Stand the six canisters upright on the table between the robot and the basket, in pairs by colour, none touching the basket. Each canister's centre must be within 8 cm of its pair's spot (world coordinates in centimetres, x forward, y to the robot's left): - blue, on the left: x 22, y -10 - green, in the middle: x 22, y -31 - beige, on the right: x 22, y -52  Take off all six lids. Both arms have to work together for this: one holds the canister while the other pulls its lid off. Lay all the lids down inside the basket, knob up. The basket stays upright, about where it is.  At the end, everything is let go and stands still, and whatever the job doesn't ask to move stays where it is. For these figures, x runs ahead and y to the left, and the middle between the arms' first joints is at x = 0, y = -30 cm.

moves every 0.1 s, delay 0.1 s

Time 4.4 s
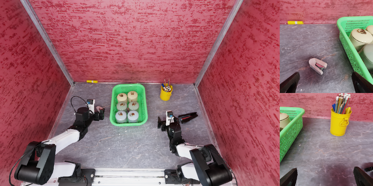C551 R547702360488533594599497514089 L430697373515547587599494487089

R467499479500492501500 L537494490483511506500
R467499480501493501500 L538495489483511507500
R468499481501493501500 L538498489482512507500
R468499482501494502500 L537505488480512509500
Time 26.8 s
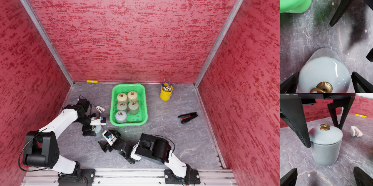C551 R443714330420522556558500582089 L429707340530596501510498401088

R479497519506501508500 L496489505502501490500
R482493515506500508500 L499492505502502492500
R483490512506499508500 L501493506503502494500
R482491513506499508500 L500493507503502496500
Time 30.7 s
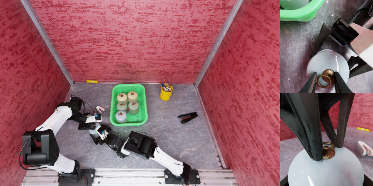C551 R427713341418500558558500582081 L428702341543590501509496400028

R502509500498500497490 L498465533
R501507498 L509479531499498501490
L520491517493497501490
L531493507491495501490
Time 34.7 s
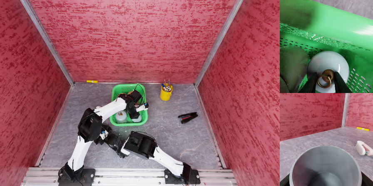C551 R427715341419502558558500581081 L497716369526596509535500406028

L498509494499500503490
L498507494499500503490
L499506495499500503490
L498505494499500503490
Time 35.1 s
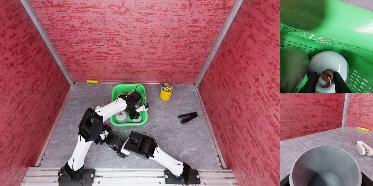C551 R427715341419502558558500581081 L497717369525596509535500406028

L498505494499500503490
L498505495
L497504496
L497503498
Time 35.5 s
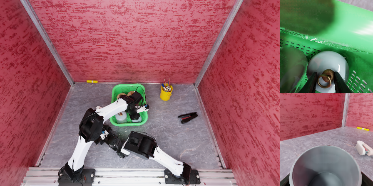C551 R427715341419502558558500581081 L497718368524597509534501406028

L497502498
L498502498
hold
hold
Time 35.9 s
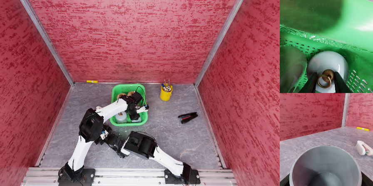C551 R427715341419502558558500581081 L497718367523597509535500406028

hold
hold
R501500500500500500514 L500500500500500500514
R501500500500500500508 L500500500500500500510
R500500500500500500507 L500500501500500500507
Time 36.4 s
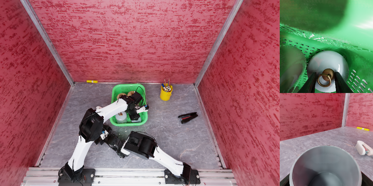C551 R428716341418504558558500582084 L497718367523597508535500406035

R499490504503501503500
R499483506504502505500
R499482506504502505500
R499483506504502505500
R501475504502503503500 L504492500500497500500
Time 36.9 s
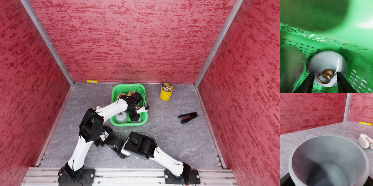C551 R428719340418508557557500582088 L497718367523597508535500406038

R503469501500503500500 L508484500500494500500
R512465493498503496500 L509477501500487499500
R522464486496502494500 L510473502501482499500
R531476479496500493500 L504476501501477500500
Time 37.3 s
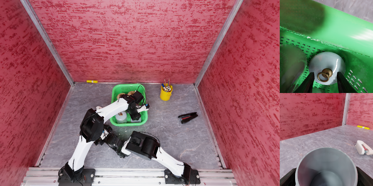C551 R429710339419507558558500582088 L498715367522597509541499409038

R535491476496498493500 L500477502501474500500
R538504475496497493500 L496478502501472500500
R538507474496496493500 L494475503502470499500
R536500472497495496500 L492471502503470498500
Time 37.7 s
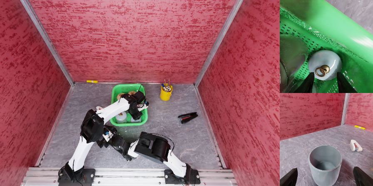C551 R440705333418513556557499582088 L498713367517598512561499421038

R534492471498494500500 L491466501504470498500
R534488471499493502500 L488461499505470497500
R534490471499492502500 L486457497506470497500
R535492472499490501500 L483457496506470498500
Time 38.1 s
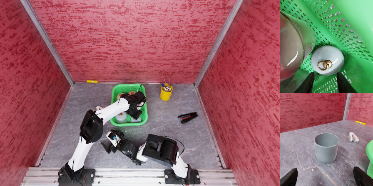C551 R452705324416517552552498585088 L495711366511598515581500441038

R534493471499488501500 L481460494505470498500
R531497474499482501500 L479465493504470499500
R527502476499477501500 L478467492503469499500
R516508486500474501500 L478468493503469500500
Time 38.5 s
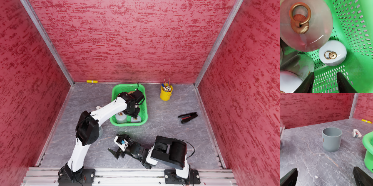C551 R463704317411519541542500591088 L490704365506598519594501467038

R506510489500470501500 L477469493503469500500
R496514490500467501500 L477471495504470500500
R491521491500466499500 L478470497504470499500
R490522490500466499500 L478472500504470498500
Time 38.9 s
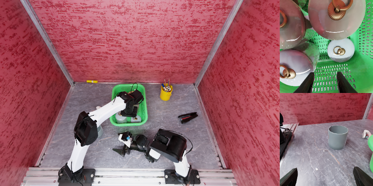C551 R466707318403517520520501598088 L485702363498598518600503494038

R492522489500467499500 L478474502504469498500
R497524487499472498500 L477476505504469498500
R500527487498478497500 L476478507504469498500
R504524486497485496500 L476481508504470498500
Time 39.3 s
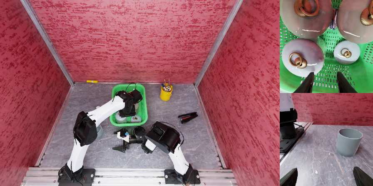C551 R462709320401514494494498600088 L481701362493599515598504522038

R505520488496490495500 L478484506503473499500
R505514491497494496500 L482485505503477499500
R504513494497497496500 L485486505503480499500
R504513496497498496500 L485488504502482500500
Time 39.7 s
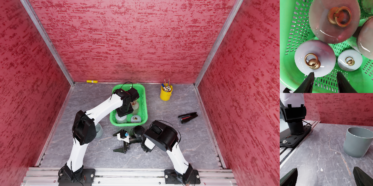C551 R462711317402514485484498599088 L476700363490599513589503545038

R504513497496499496500 L485489504502483500500
R503513498497499496500 L487490504502487500500
R503511499497500496500 L488492503501488500500
R502507499498500497500 L489493503501489501500
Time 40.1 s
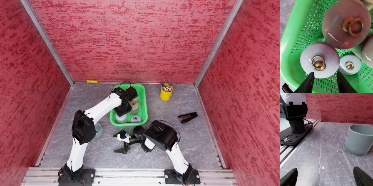C551 R462714317403516483483500599088 L473700364489599512582502558038

R501502499 L490493502501492501500
L492493502501494501500
L493494502501497501500
L494494502
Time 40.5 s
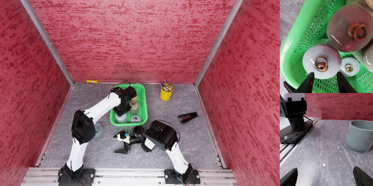C551 R463715317403518483483502599088 L472699364489599511578502563038

L494494502
L494494502
L495494502
L496495501
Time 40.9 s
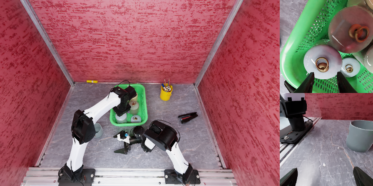C551 R463715317403518483483502599088 L472699365489599511577502564038

L498496501
L498497500
R500498501 L499497500
R500498501 L500498500
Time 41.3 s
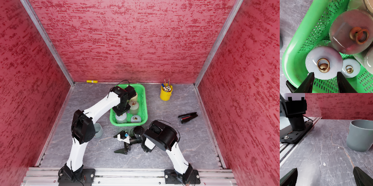C551 R463715316403518483483503599088 L471698365488599511577502564038

R500498501 L500498500
R500498501 L500498500
R500498501 L500498500
R500498501 L500498500
R500498501 L501498500
R499498500
R499498500 L501498500
R499498500 L500498500
R499498500
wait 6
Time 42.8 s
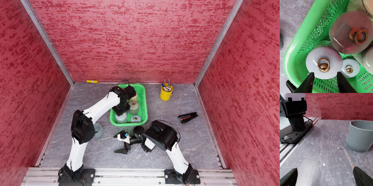C551 R463715317403518483483502599088 L471698365488599512577502564038

hold
hold
L501503499501499501540
L502504498502498502540
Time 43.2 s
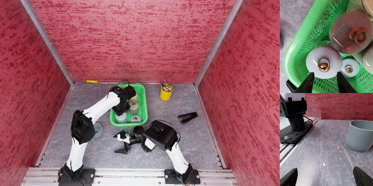C551 R463715317403518483483502599088 L471698365488599512577502564047

L501508498503496503532
L500510498505494504511
L501515499505494504506
L503517500505496503500
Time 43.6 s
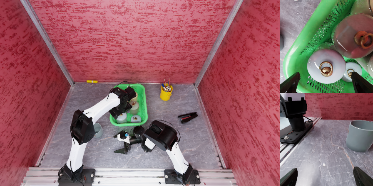C551 R463715317403518483483502599088 L469700364484598513574503567088

L503517502504497502500
L503515502504497501500
L504509502504498501500
L503508502503499500500
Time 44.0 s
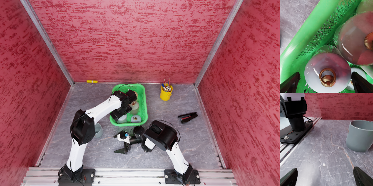C551 R463715317403518483483502599088 L469705364481597515571503570088

L503508501
L502509501
L501509501501499500500
L500508502
